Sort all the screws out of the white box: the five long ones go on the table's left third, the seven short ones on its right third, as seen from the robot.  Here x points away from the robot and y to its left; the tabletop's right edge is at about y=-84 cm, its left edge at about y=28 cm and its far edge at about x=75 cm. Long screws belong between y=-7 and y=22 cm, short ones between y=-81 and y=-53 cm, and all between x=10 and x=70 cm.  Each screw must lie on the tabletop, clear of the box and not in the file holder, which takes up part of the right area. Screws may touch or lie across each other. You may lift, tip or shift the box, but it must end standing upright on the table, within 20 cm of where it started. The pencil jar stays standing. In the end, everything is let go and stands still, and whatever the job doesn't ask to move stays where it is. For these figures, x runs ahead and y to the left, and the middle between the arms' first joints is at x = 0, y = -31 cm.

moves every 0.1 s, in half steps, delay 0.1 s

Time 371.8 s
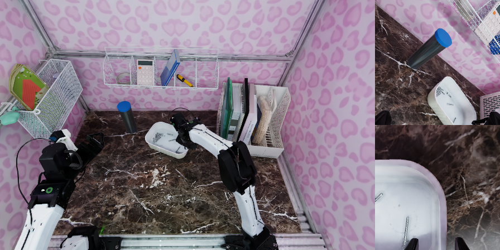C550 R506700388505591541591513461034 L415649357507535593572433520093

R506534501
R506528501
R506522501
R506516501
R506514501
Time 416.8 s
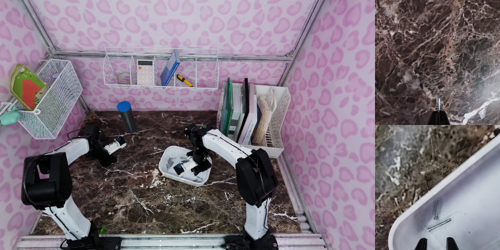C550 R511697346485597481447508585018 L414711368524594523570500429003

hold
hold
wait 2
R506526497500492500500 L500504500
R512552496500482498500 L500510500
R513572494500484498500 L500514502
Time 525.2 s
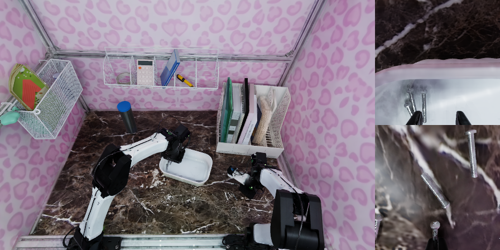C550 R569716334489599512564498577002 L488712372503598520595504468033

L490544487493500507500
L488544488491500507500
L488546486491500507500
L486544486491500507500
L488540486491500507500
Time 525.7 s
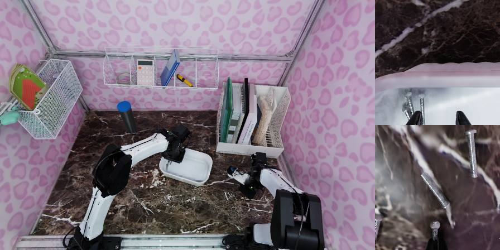C550 R569716334489599512564498577002 L487715371502598519595504468033

L493524491495500505500
L497508496
L497508496
L497508496
L497508496
L497508496
L497508496
L497508496
L497508496
L497508496
L497506496
L497506496
L497506496
L497506496
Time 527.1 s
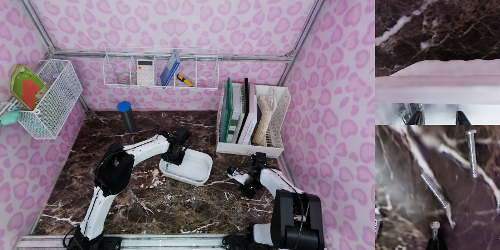C550 R569716334489599512564498577002 L487717371501598518595505468034

hold
hold
hold
R500500500500502500517 L498502498498500500467
R500500500500502500517 L498502498498500500467
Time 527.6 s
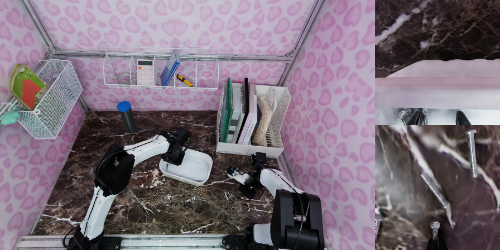C550 R569716334489599512564498577006 L488717371502598518595504468014

R500500500500502500512 L494500499500500502487
L490500500
L490500500
L492500499
R502462500 L490460500
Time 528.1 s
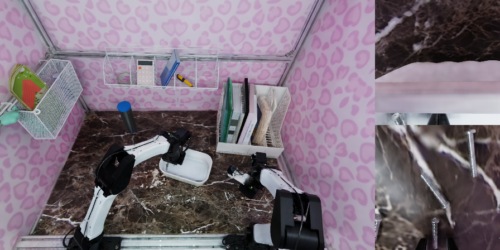C550 R569716334489599511565498576018 L488717371503598518595503468003

R502422500 L492420499
R500386502 L490382500
R500374498 L500348510
R497420482494498501500 L504370515510500496499
R495466470488500502500 L500404510510500496499
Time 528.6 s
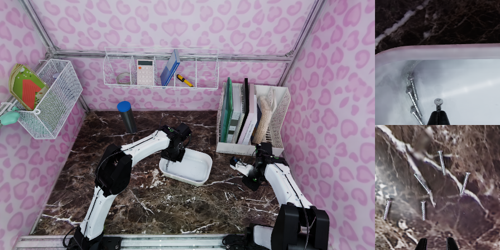C550 R570697337490598516565494576018 L487705370499599514595505468003

R495498468486500502500 L496436503508500497499
R497500478492500501500 L499442506509500494499
R498498490 L506442513511500492499
R499498496 L508442515513500492499
L509442517513500492499
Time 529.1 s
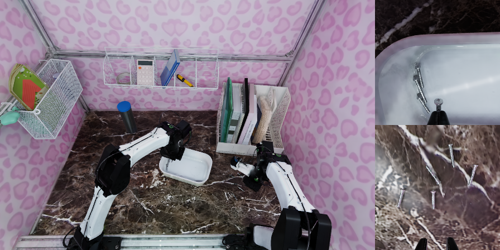C550 R569697334489599511565498576018 L486703369497599513594507468003

L508450515513500492499
L506462511509500493499
L503480506505500495499
L503496504
L500506500
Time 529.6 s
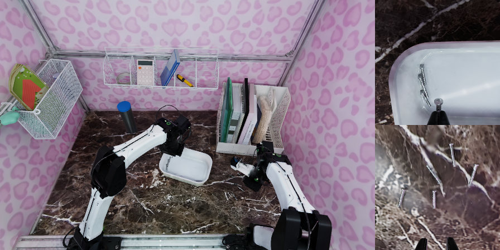C550 R569697334489599512565498576018 L487697371501598517595505468003

L500506500
L500506500
L500506500
L500506500
L500506500
L500506500
L502506498
L502506498
R473492508500502500500 L480492491498498500499
R444486517498506502500 L459480484498494500499
R423478526499510504500 L440468477498492500499
R439480524499514504500 L449460482502492498499
R441486521497518505500 L448460480504494497499
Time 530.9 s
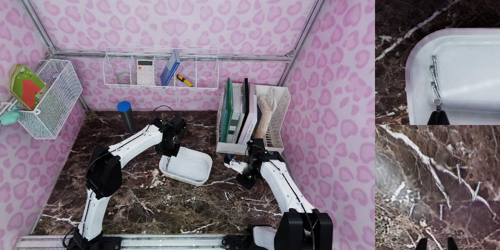C550 R558693337488598513566498575018 L478694369499599517596505473003

R436490520492520503500 L443474473502494498499
R421486527492520503500 L432484468498492500499
R439488524494518503500 L446484478500494498499
R441490523496520503500 L451490481502494498499
R435492522496520503500 L448498476501496496499
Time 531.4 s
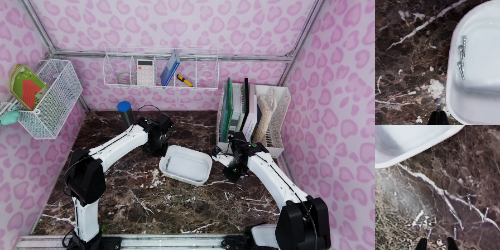C550 R545690341486598512571501570018 L466691364498599516598506479003

R420490529495518505500 L437506471502494498499
R437494524497516505500 L451502481
R437494526497518505500 L455504483503496495499
R431496525496518503500 L453512483503498495499
R414494532497516505500 L439522475501496496499
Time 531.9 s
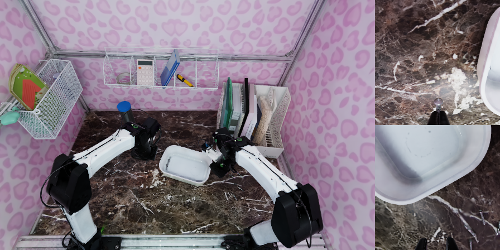C550 R531688345485598511576505565018 L453694359497599515599506484003

R433498527496514503500 L454514481501496496499
R435502526496516503500 L459514484503498495499
R429504527496518503500 L459518484505498493499
R414504530495516505500 L446528476503496495499
R431506523496514503500 L459520482503496495499
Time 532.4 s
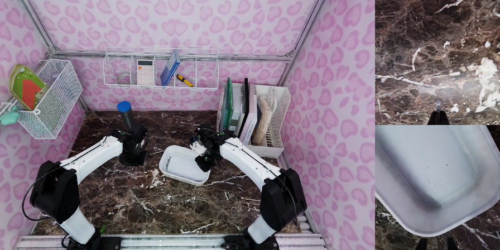C550 R516688350483598510580508559018 L441698354496599515599505490003

R433510523494514503500 L461520486503498495499
R427512524494514503500 L459522484503498495499
R411514528495514505500 L444530476503496495499
R428516519494512503500 L459522482
R432520517494512503500 L461520484503500495499
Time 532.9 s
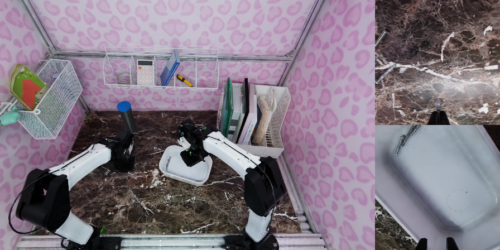C550 R503688354481598509584511553018 L430703350496599515600505496003

R426520518492514503500 L459522486505500495499
R414524522493514505500 L448528478503496495499
R427526513492512503500 L458522480
R440530507492510503500 L470518487503500495499
R448528506492510503500 L476516492503502495499
